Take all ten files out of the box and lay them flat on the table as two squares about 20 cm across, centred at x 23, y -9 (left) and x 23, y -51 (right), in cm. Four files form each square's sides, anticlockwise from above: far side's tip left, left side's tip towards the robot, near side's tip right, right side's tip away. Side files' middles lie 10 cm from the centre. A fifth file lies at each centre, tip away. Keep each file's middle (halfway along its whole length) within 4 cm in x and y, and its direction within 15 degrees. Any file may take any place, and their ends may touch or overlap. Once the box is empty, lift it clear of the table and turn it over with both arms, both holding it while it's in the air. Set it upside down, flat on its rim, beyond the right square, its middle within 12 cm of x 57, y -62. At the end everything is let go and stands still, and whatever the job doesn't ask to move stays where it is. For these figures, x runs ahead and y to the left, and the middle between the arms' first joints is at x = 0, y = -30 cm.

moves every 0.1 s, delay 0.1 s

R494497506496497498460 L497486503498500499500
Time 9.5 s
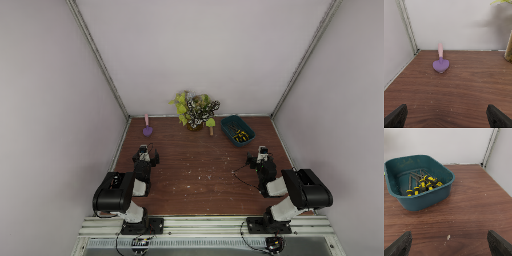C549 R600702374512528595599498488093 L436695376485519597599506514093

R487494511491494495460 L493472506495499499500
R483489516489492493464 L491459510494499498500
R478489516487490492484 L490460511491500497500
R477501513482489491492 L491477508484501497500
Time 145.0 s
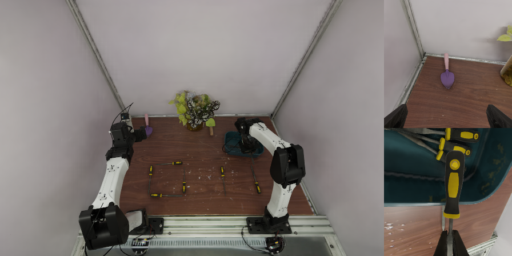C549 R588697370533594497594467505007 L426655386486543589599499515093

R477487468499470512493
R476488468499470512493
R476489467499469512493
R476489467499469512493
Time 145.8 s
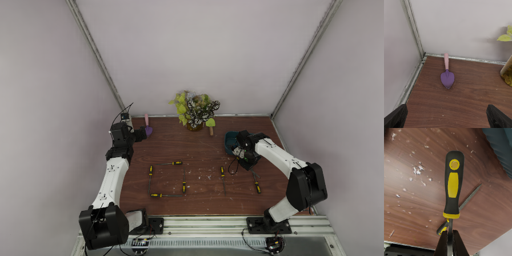C549 R579699348516599500579487560007 L426655386486543589599499515093

R479492467500469512493
R478492467501469512493
R479493467501469512493
R480495467501469512493
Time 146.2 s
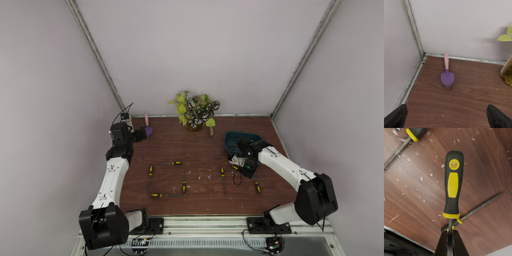C549 R576700340509600500562494578007 L426655386486543589599499515093

R480498467501469512493
R482504467501469512493
R483508467501469513493
R487515471502469514493
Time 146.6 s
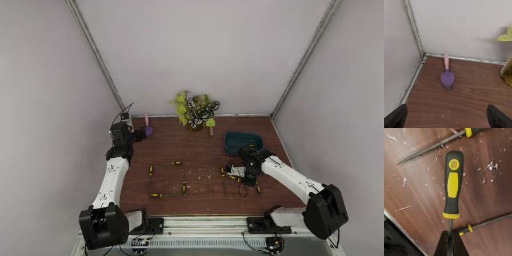C549 R572703329500600499535501594007 L426655386486543589599499515093

R488518475503471514493
R488513483504477513493
R489510490504483512493
R489507495505488511493
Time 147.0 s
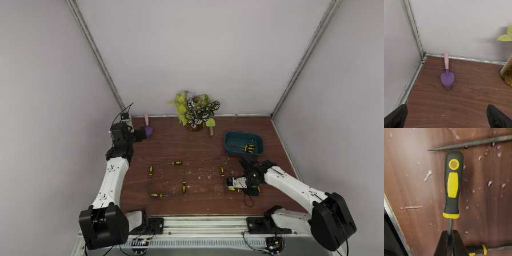C549 R573711321494600496513504599007 L426655386486543589599499515093

R491507495504491509493
R492505495504494508493
R492503497504495508493
R493501497503496507493
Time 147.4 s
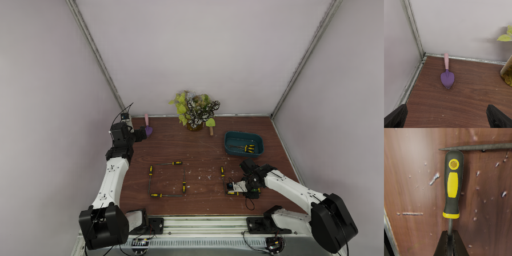C549 R572716319490599497504504600007 L426655386486543589599499515093

R493500497503496507493
R493500497503496507493
R493501495502497506493
R493498496502497506493
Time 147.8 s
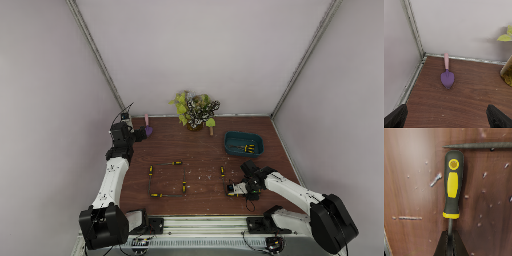C549 R572720318488599498501503600007 L426655386486543589599499515093

R492495498502498506493
R492494498502498506493
R493493497502498505493
R493493497501498505493
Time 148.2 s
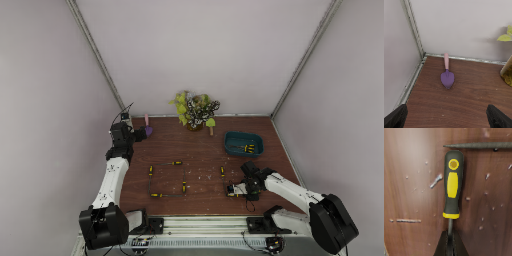C549 R572721318488599498501502600007 L426655386486543589599499515093

R494493496501498505493
R495494496500499504493
R497496496
R499499495
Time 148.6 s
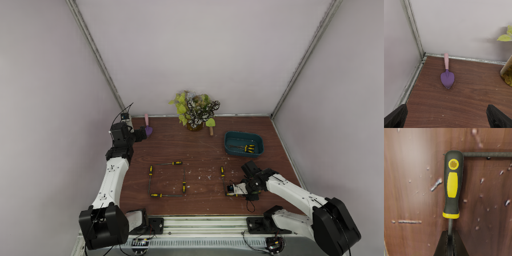C549 R571719319484599500500500600007 L426655386486543589599499515093

R500500497
hold
hold
hold
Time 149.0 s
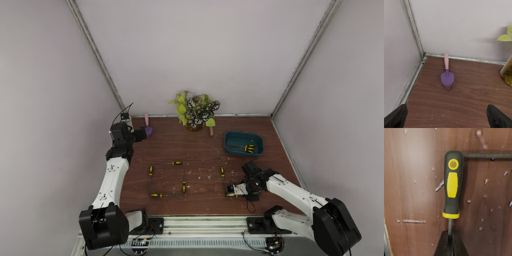C549 R571719317483599499499501600007 L426655386486543589599499515093

R500500501501500500531
R500500501501500500531
R500500501501500500522
hold
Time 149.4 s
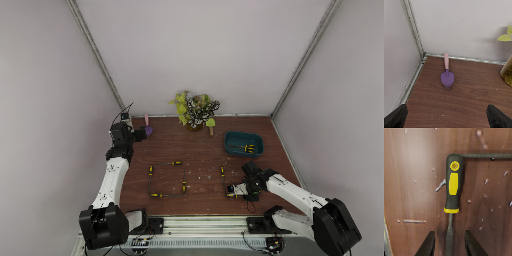C549 R571719317483599499499501600037 L426655386486543589599499515093

hold
hold
R502485501
R503469501500502500500
R506453506502504499500
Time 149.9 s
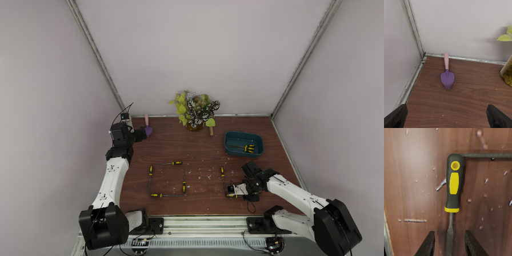C549 R571717317483599499500501600037 L426655386486543589599499515093

R508445511502505498500
R514454515501508497500
R519465517499510495500
R523478522498512494500
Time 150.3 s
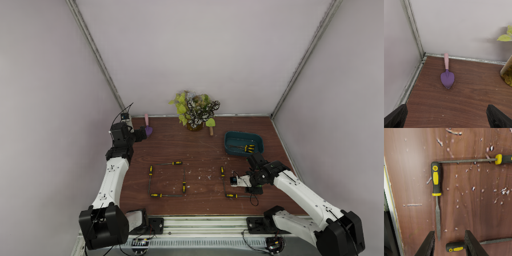C549 R571703322481598505505495600037 L426655386486543589599499515093

R522485528499512494500
R522491534500512495500
R521494538502511495500
R520496541503509495500
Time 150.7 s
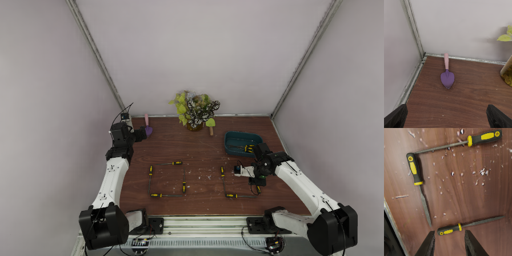C549 R578697331485599506521497598037 L426655386486543589599499515093

R519497544504508495500
R519497547505507496500
R520497548505507496500
R520497549505506495500
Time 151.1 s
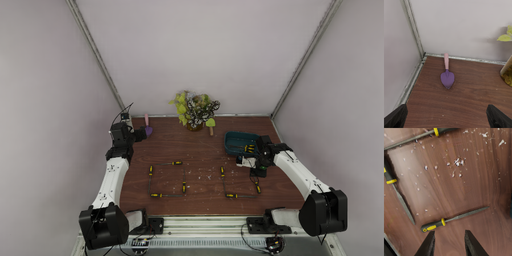C549 R583697343489599508531496595037 L426655386486543589599499515093

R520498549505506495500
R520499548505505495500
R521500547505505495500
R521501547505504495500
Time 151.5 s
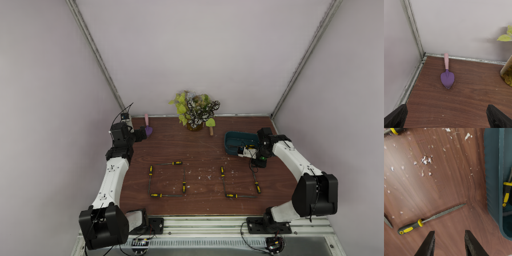C549 R588697356492599511537493592037 L426655386486543589599499515093

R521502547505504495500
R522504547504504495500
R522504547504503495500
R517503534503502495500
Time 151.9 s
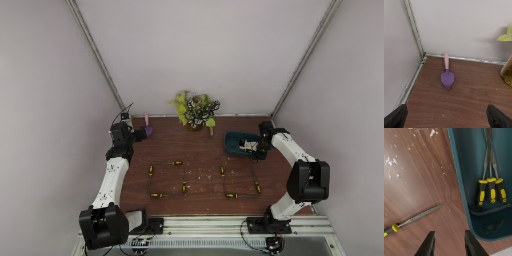C549 R594699369495599514542490590037 L426655386486543589599499515093

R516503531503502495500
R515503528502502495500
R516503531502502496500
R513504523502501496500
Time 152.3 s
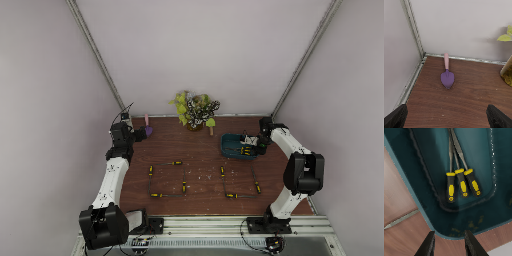C549 R597699377497599516543487589037 L426655386486543589599499515093

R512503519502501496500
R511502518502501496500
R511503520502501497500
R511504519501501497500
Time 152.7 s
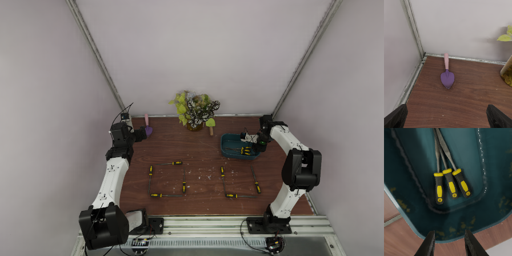C549 R599700381499599517544486589037 L426655386486543589599499515093

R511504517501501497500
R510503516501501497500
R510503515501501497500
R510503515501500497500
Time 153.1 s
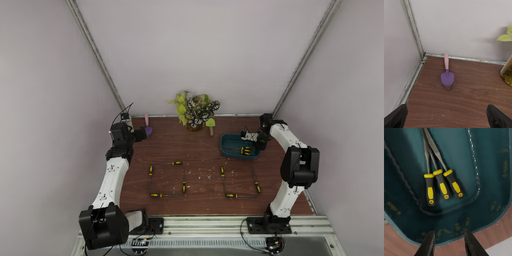C549 R600701385499598517545485588037 L426655386486543589599499515093

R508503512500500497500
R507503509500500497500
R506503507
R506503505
